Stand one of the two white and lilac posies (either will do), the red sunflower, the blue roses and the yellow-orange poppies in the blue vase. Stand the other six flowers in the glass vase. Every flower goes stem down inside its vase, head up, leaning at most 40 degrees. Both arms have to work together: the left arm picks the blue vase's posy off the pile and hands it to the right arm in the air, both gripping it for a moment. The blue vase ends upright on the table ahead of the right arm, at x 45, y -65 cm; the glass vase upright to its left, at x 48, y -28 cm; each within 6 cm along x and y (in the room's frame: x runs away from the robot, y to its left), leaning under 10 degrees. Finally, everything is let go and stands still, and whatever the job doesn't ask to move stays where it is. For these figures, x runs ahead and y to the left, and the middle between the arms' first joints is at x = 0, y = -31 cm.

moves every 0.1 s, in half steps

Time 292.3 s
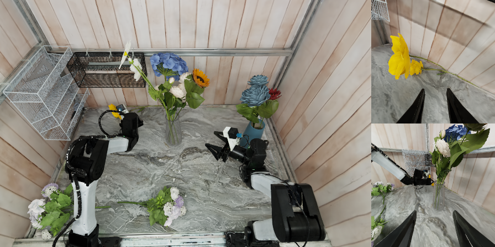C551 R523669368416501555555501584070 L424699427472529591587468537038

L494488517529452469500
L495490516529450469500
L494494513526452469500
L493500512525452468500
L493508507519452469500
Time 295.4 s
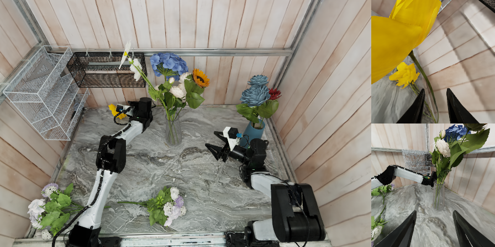C551 R523669368416501555555501584070 L414702448431522569532423556038

L500510496
L499506497
hold
hold
hold
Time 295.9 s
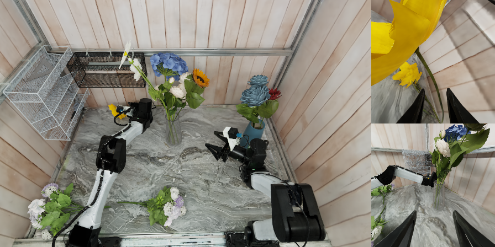C551 R523669368416501555555501584070 L414704448431523568532425558038

hold
L500496500
L502492504
L503488507
L505486508503498499462
L505486508503498499462
L502490504503498499485
L502510497492500505500
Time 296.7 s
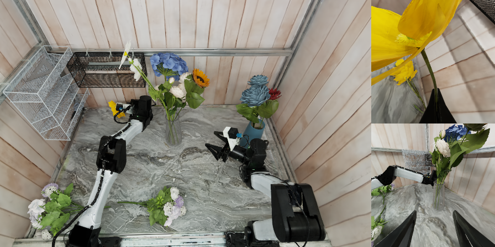C551 R523669368416501555555501584070 L415699449431520569530420553001

L500522493487500506500
L500522493487500506500
L500522493487500506500
L497504470487500506500
L492488448487500506500
L487464430487500506500
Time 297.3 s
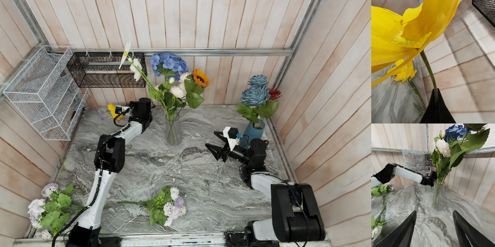C551 R523669368416501555555501584070 L414700447430520569527418551000

L484442424485502509500
L488432429487504509500
L492416434498504503500
L494404437503504502500
L496394439510504499500
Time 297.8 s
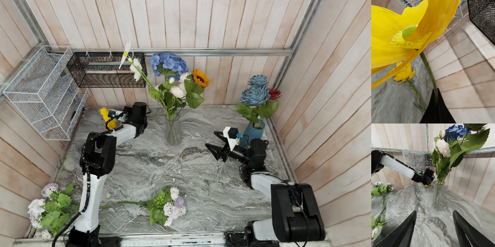C551 R523669368416501555555501584070 L409696429429526565532429563000

L500402462515504498500
L505414484519502496500
L508428503521502492500
L508436505521500492500
L508436505521500492500
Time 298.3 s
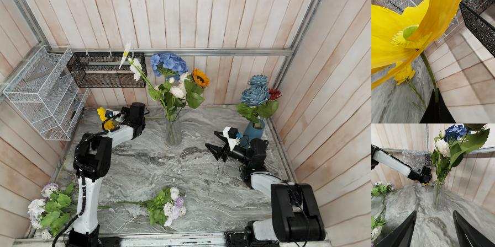C551 R523669368416501555555501584070 L409692425429526565534431564000

L508436505521500492500
L507436504521500492500
L504442505521500492500
L501456506519500493500
L500476504513500494500
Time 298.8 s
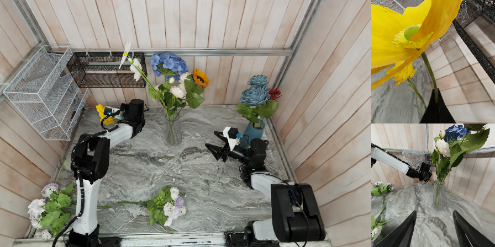C551 R523669368416501555555501584070 L410684426430523567533426559000

L500494504508500495500
hold
L499504502
L501504503
L501504503
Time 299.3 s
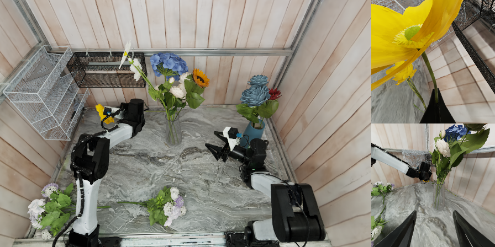C551 R523669368416501555555501584070 L410684426430522568531424557000

L502506501
L502506501
L502506501
L499506502
L502504501
L502504501
L502504501
L500504500
R476476482 L497466475506504513500
R448450465500504500500 L494428449514508527500
R431430452500506500500 L491392428522510537500
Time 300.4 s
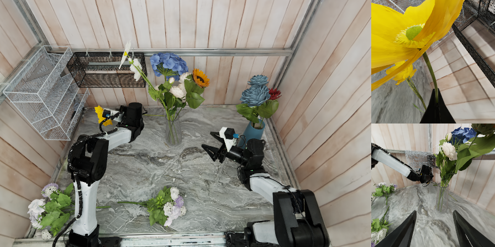C551 R517663363415500552552500585070 L409684421431518570538427557000

R433424453498512499500 L493348427533512542500
R465460485492516497500 L500362455533508530500
R467468493488520497500 L499364452534510533500
R460466489488522497500 L500372443530512535500
R441444473491520499500 L497374425527514543500
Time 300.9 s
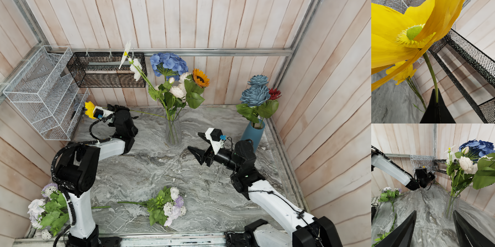C551 R503652354415501553553500585070 L407663410434493575556429543000

R440422467497520501500 L498354421532516546500
R446422473497524498500 L506346423534518547500
R448430477495524497500 L510352424530518550500
R474458493495524497500 L516372432522518552500
R500482512495522497500 L524390439515518552500
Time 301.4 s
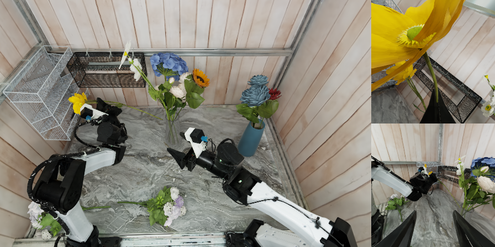C551 R488638343416500555555499584070 L408638395447465578576440525000

R516502524495520497500 L524422458510516544500
R513498520498514499500 L537438460507518542500
R510490514500510500500 L546448456506520544500
R507486511501508503500 L546458460503518540500
R506486509 L557454453507520538500
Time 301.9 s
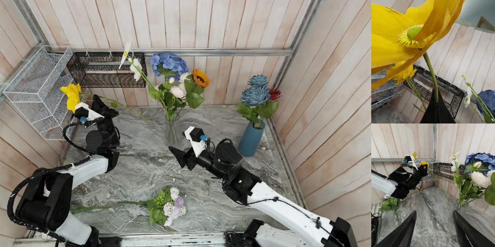C551 R490639346420503560560500580070 L413626387463452580589457516000

R504486505 L568458448510520537500
R501490503 L577466444509522539500
R500492500 L579468441510522537500
R500494500 L577466437512520538500
L578468436513520536500
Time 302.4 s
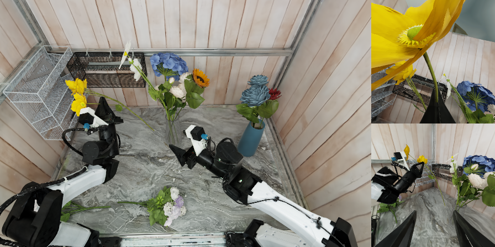C551 R490638346421502561561500579070 L424620377481444581596472504000

L558478456509514527500
L558480456508514529500
L562482454507516530500
L574482442509520534500
L559488459506516528500
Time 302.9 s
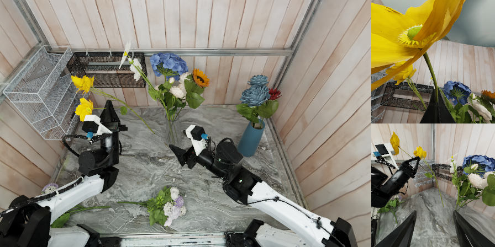C551 R490638346421502561561500579070 L436612365499436577599487491000

L561492463505514529500
L568498462503514533500
L580496451503518537500
L561498463503514530500
L558500463503512530500
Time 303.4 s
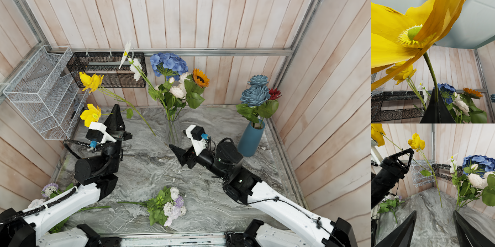C551 R490638346421502561561500579070 L446607355514432572598501481000

L569506465501514532500
L582506455501516536500
L563508467501512529500
L561512467499512525500
L569516465496512526500
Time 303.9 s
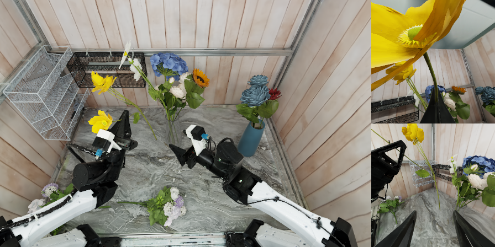C551 R490638346421502561561500579070 L457605346529433568595513472000

L578518459494514525500
L560514469494510520500
L546514479495506516500
L540514485494504513500
L537510483494502510500
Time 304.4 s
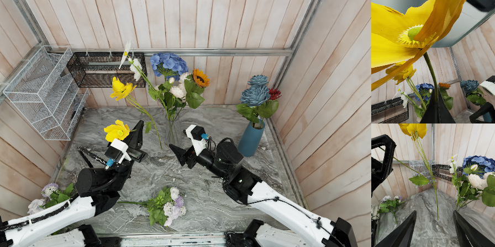C551 R490638346421502561561500579070 L468607339542438566590521462000

L532506482496502507500
L522500488497500505500
L517498492
L514496492500500504500
L514494492
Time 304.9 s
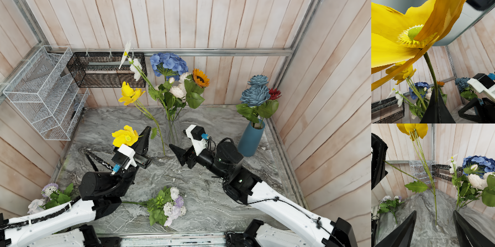C551 R490638346421502561561500579070 L473608335546441566588523459000

L514494492499500502500
L515492491499502502500
L513492494
L507492500
L504492500
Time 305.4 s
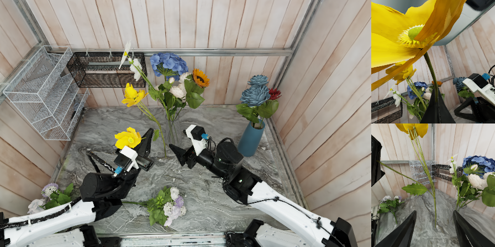C551 R490638346421502561561500579070 L475608334547442566588524458000

L503492502
L503492502
L503492502
L503494499
L504498500
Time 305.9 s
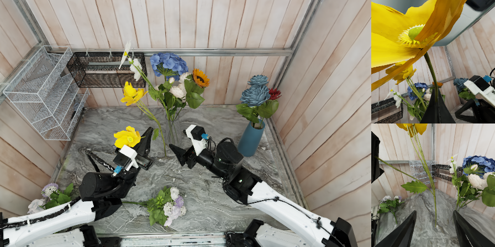C551 R490638346421502561561500579070 L474607334547441566588523458000

L505502503
L503502502
L503504502
L503504502
L502504501
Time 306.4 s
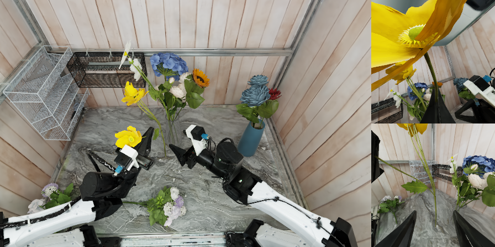C551 R490638346421502561561500579070 L475607334547442566588524459000

hold
hold
hold
R477508518500500500470
R454516535500500500470
R437518548500498500485
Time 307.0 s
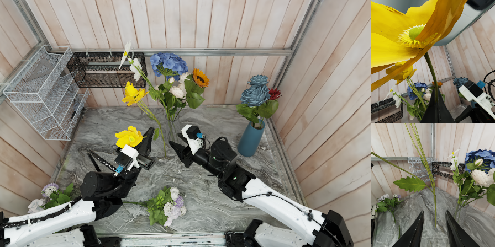C551 R486644350421507561561501579041 L475607334547442566588524459000

R437496548505498503500
R447462540511500509500
R455446531515500514500
R463448522513500513500
R469456519511500509500
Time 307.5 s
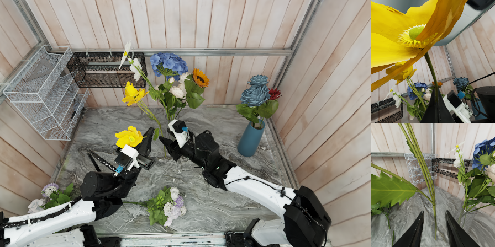C551 R477647358421507561561501579041 L475607334547442566588524459000

R473460516509502508500
R477462514507502507500
R478464512507502507500
R481466512506502506500
R481468512506502506500
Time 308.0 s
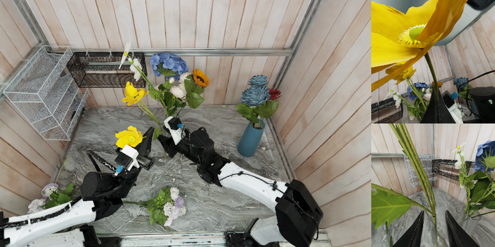C551 R473647361421506561561501579041 L475607334547442566588524459000

R481468512506502506500
R484468511506502506500
R489468507506502506500
R493468503506502506500
R494468501506502506460
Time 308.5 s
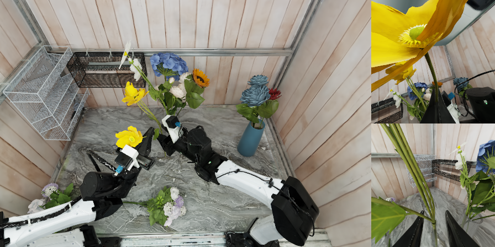C551 R472646362421506561561501579029 L475607334547442566588524459000

R494468501506502506460
R494468501506502506484
R498468503505502508500
R500470504505502508500
R502474504503502507500 L502504504
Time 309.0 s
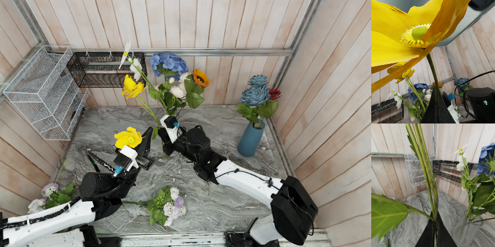C551 R470646362420505560560499580004 L475607333547441566588525459000

R502476504503502507498 L504506505
R502478504502502508498 L504506505
R503480502500502507498 L507508504
R503482502500502507498 L507508504
R502482501500502507498 L507508504
R502482501500502507498 L506508506
R503482502500502507498 L506508506
R503484502501502506498 L507508504
R502484501501502506498 L507508504
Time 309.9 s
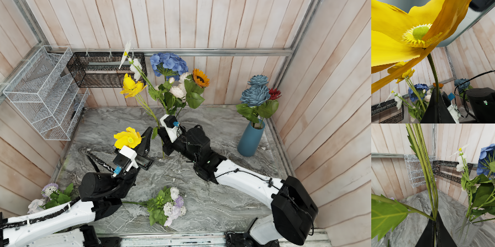C551 R470645362421505561561499580004 L474606333546440565588524460000

R500484500501500506498 L507508504
R502484501 L505508503
R500486500 L507508504
R499486497 L507510504
R499486497 L505510503
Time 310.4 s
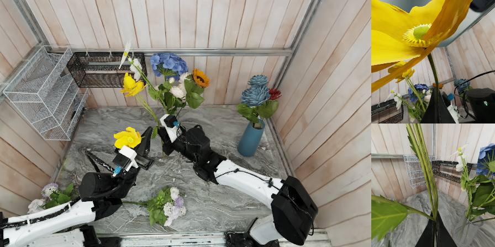C551 R470645362421505561561500579004 L474606333546440565588524459000

R499486497 L505508503
R499486497 L504508505
R499488497 L504508505
R499488497 L505508503
R499488497 L503508502
R499488497 L503508502
R499488497 L502506504
R499488497 L503506502
R499490497 L502506501
R499490497 L502506501
R499490497 L501506503
R501490498 L502508504
R500490500 L502508504
R500490500 L503508502
R501490498 L502506501
R501492498 L502506501
R501492498 L502508504
R501492498 L502508504
R500492500 L502508504
R501492498 L502506501
R501492498 L503508502499500502530
R501492498 L503508502499500502530
R501506498 L500504500501498503518
R496578500492502476498 L481472488512494496500
R486630510481502462498 L471454482516494489500
